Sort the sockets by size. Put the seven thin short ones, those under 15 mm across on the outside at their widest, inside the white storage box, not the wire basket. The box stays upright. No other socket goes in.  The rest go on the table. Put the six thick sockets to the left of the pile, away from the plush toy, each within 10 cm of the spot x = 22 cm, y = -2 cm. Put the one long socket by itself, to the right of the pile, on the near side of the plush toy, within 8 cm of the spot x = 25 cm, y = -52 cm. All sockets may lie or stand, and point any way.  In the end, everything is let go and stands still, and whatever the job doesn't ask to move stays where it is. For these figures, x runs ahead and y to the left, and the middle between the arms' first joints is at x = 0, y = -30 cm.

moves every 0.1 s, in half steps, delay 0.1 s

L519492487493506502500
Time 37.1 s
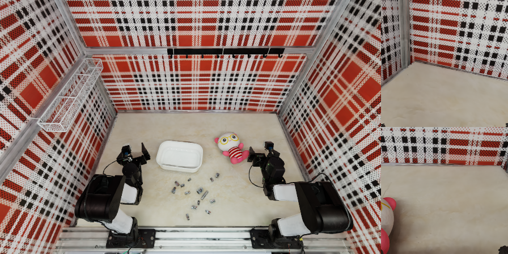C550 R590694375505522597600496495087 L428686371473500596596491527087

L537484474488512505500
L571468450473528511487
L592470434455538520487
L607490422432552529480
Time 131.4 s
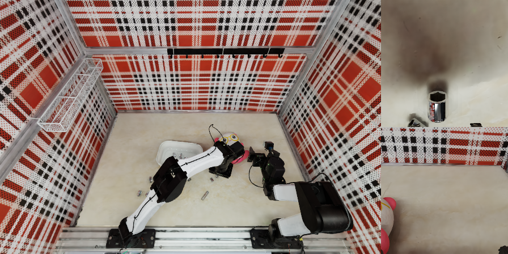C550 R590694375505522597600496495087 L537714347505599511594500466036

L489540504
L491540505
L489534504
L489534504
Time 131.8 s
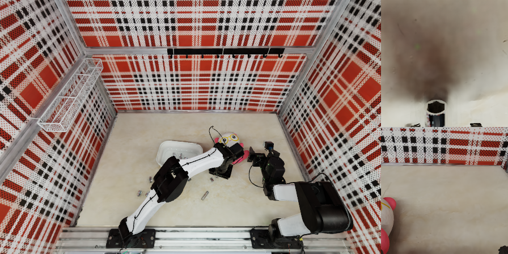C550 R590694375505522597600496495087 L538717348505599511594499466036

L487534503
L487532503
L486528501496500505500
L486524501496500505500
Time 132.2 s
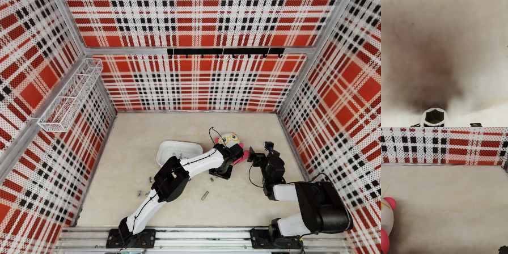C550 R590694375505522597600496495087 L538719348505599511594499466036

L486520498
L486520498496502505500
L486520498496502505500
L488518498
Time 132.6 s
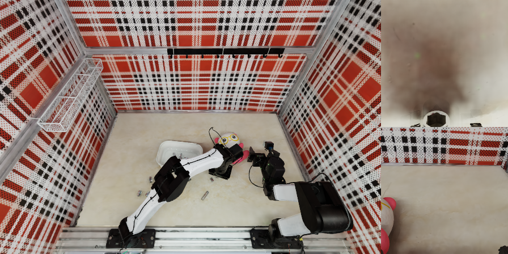C550 R590694375505522597600496495087 L537720348504599511594500465036

L493512499
L498506499
hold
hold
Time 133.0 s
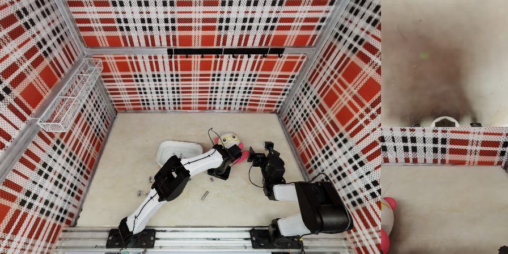C550 R590694375505522597600496495087 L536722348503599510594501465036

hold
L501498498500500500464
L501498498500500500464
L501500498500500500483
L501498498500500500483
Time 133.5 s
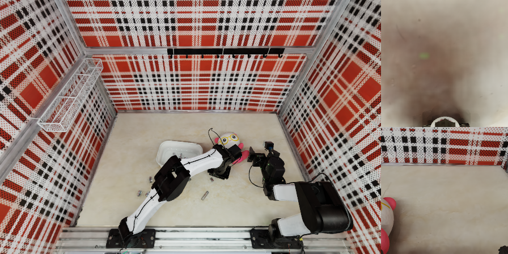C550 R590694375505522597600496495087 L536722348503599510594501465019

L501498498500500500483
L498474496
L498448493
L479406490500488500490
L464366490503478497490
L421358486503466497490
L385354487505456494490
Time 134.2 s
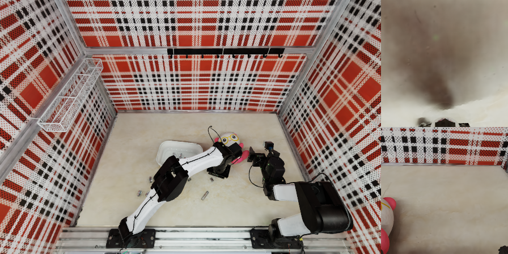C550 R590694375505522597600496495087 L532713346500600508595502470019

L351382490507444495490
L336418490504438498490
L335456492503434500490
L340474494506432499490
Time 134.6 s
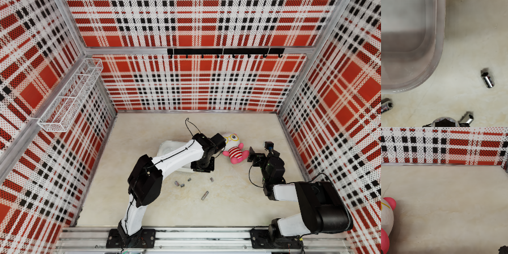C550 R590694375505522597600496495087 L507699344498600507600502498019

L345484498510430498490
L350488502514430496490
L351496503514430496490
L351504506514432499490
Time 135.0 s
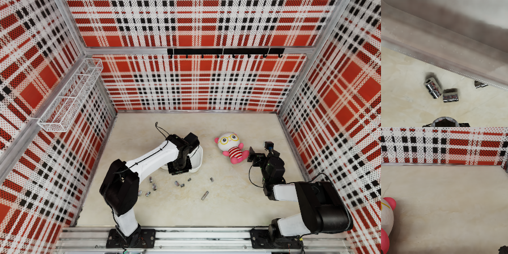C550 R590694375505522597600496495087 L481701342495600504594504533019

L354516506513436500490
L354524506513440500490
L357536506513446500490
L361542507514450502490
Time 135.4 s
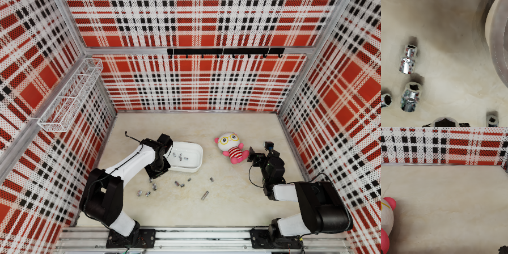C550 R590694375505522597600496495087 L456707341493600501577504563019

L387552510514462502490
L412558515516472503490
L448550522516486503490
L471542525515496504490
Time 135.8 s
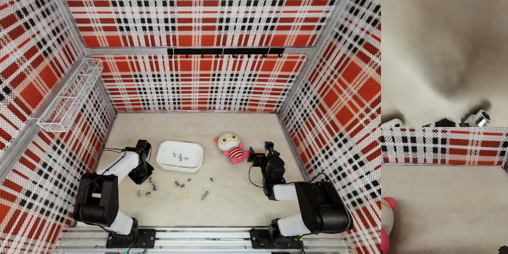C550 R590694375505522597600496495087 L440718339493600501562503578019

L488524524512500505490
L492508516509502505490
L491496514507500504490
L491496505505500504490
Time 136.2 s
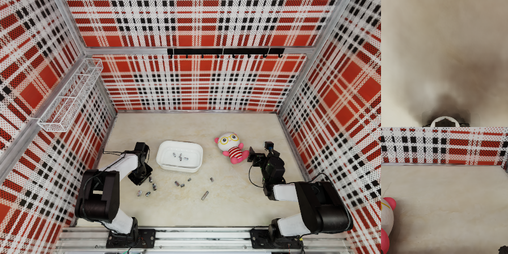C550 R590694375505522597600496495087 L439722342493600505563501578019

L490496502
L490496502
L492496501
L493496499
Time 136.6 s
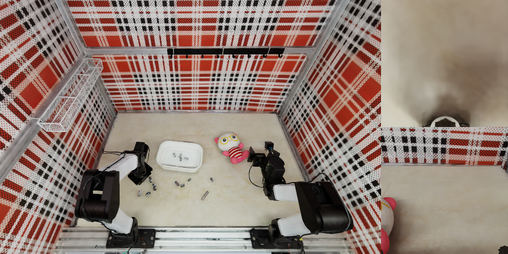C550 R590694375505522597600496495087 L439721342493600505563500578019

L496496499
L497496500
L499496502
L500496500
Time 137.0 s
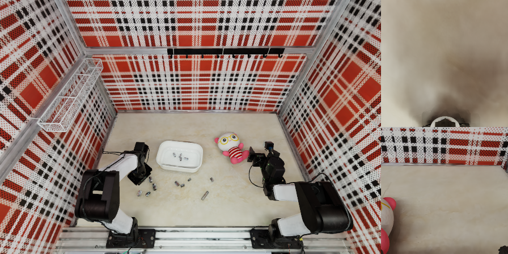C550 R590694375505522597600496495087 L438722342491600505563501578019

L500496500
hold
hold
hold
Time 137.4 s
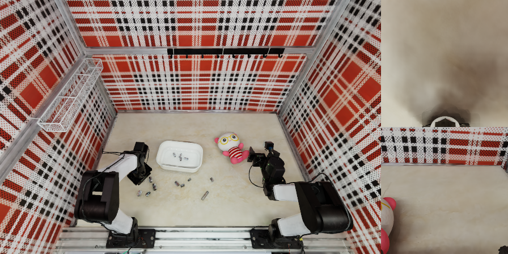C550 R590694375505522597600496495087 L438721342491599506563501578019

hold
L502500501500500500515
L502500501500500500515
L500500500500500500513
hold
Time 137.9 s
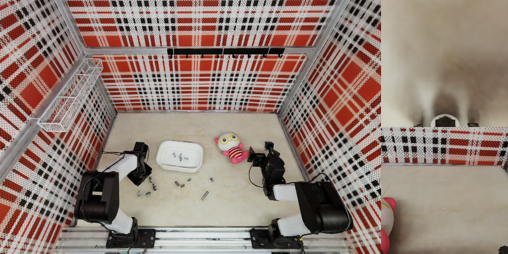C550 R590694375505522597600496495087 L438721342491599506563501578032

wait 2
L504476498
L505454497
L532434496502502501500
L557424498503506503500
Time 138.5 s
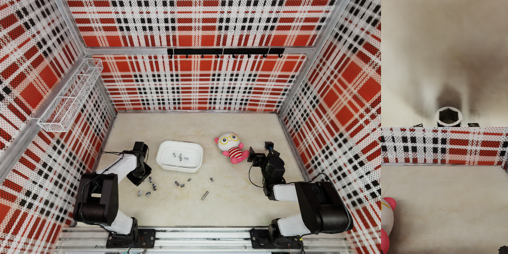C550 R590694375505522597600496495087 L438717342491599507563500578032

L600432490502510504500
L622444482501510506500
L637458479502510510500
L638466482504510511500
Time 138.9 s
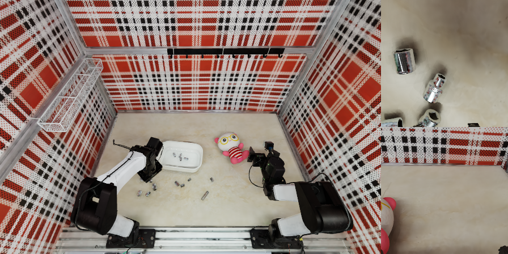C550 R590694375505522597600496495087 L458706341491599513573498568032

L638478485505508512500
L635486488507508514500
L635490491508510515500
L639492493510512513500
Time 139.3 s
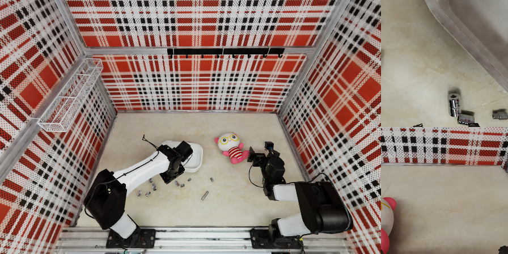C550 R590694375505522597600496495087 L484703339489598519582499557032

L637496495511514515500
L636502494511514515500
L634510495511514515500
L634516495511514512500
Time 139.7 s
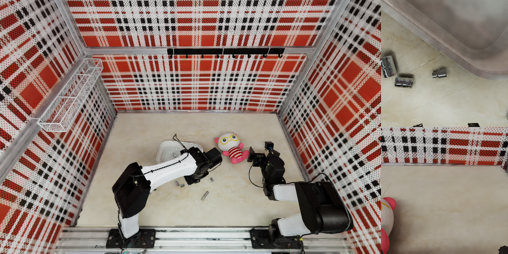C550 R590694375505522597600496495087 L509702338488596527589498546032

L618528497510510513500
L602538497508508512500
L562548500505504512500
L534552503504502511500
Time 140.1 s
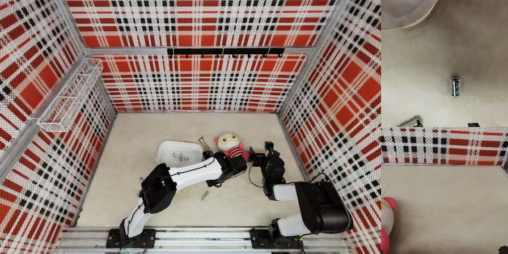C550 R590694375505522597600496495087 L529706338489594533592498538032

L510538501502498510500
L507522504502498504500
L507512504
L507510504
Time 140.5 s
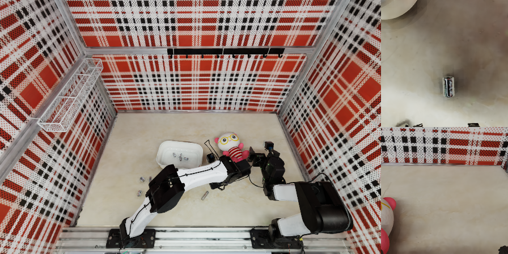C550 R590694375505522597600496495087 L530710338486594532593501538032

L507510501
L507510501
L507510501
L502510501
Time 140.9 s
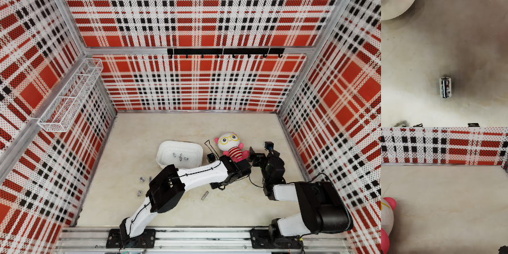C550 R590694375505522597600496495087 L530710338486593533592500538032

L500508500
hold
hold
hold
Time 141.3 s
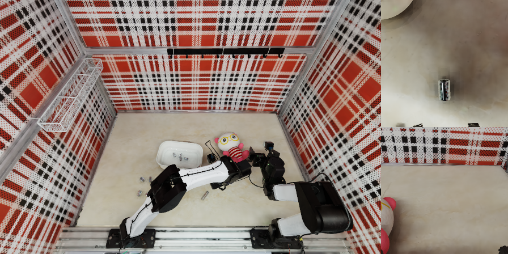C550 R590694375505522597600496495087 L530711338485593533592501539032

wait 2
L495516509499498502500
L492530516500494503500
L489540519500494503500
L490534518
L487530518
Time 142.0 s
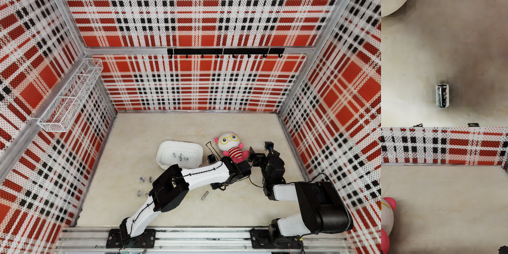C550 R590694375505522597600496495087 L531715340484593533591501540032

L487530513
L487532510
L486532507
L488530508
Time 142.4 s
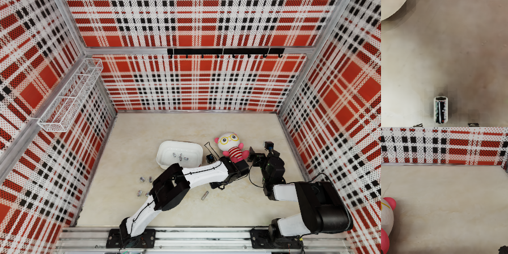C550 R590694375505522597600496495087 L530717342484593533591500542032

L489526507
L488526508
L486526507
L485524506
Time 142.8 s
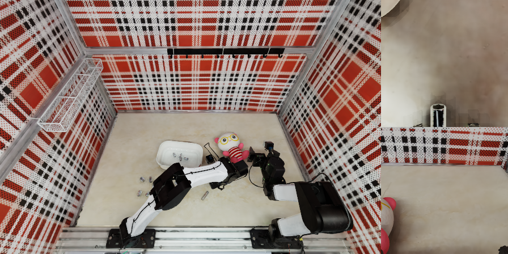C550 R590694375505522597600496495087 L530720342485593534591500542032

L486520504
L487514503
L489512501
L487512500
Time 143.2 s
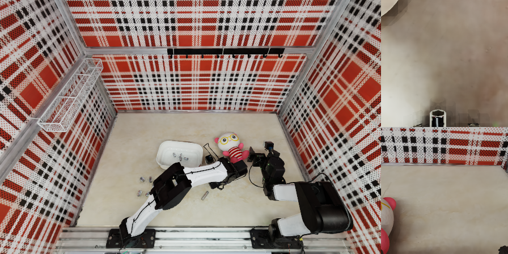C550 R590694375505522597600496495087 L530720343485593534590499543032

L487512500
L489510501
L493506502
L497502500
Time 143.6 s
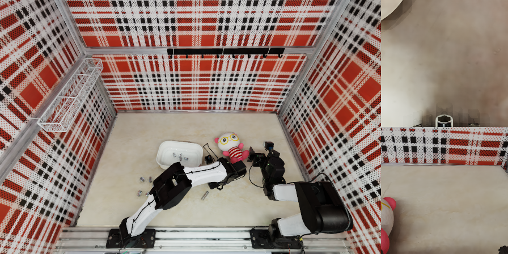C550 R590694375505522597600496495087 L528722343483593533591501542032

hold
hold
hold
hold
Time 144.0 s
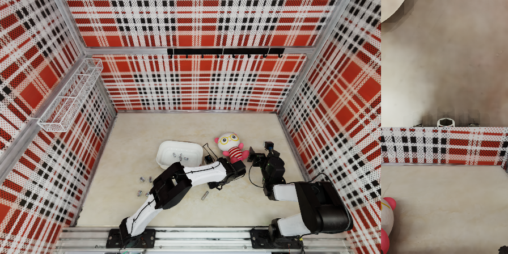C550 R590694375505522597600496495087 L528722343483593533591502542032

L501500498498500499468
L501500498500500497468
L501500498500500500488
L501500498498500499491
